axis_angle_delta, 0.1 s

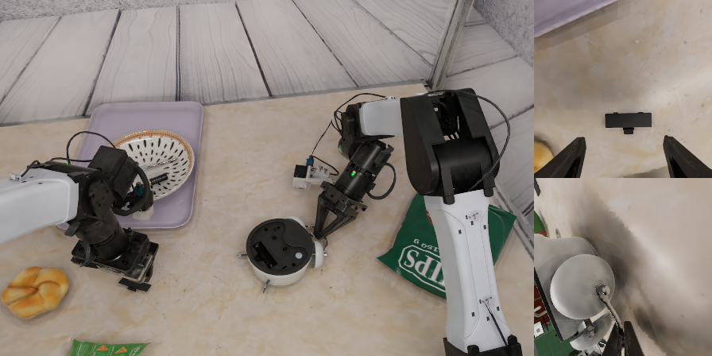R 327 -174 21, -44 61 -66, 34 -56 -75, 5. L 288 176 51, 8 -5 -100, -46 -89 1, 70. Camera -123 0 718, 65 -10 -75, -16 -99 0

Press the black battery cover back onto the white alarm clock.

right position: 0.0 0.0 0.0; rotation: -0.15 0.73 -0.67 0.1; gripper: 0.0
left position: -0.5 0.0 -0.7; rotation: 0.67 0.67 0.32 1.5; gripper: 7.1
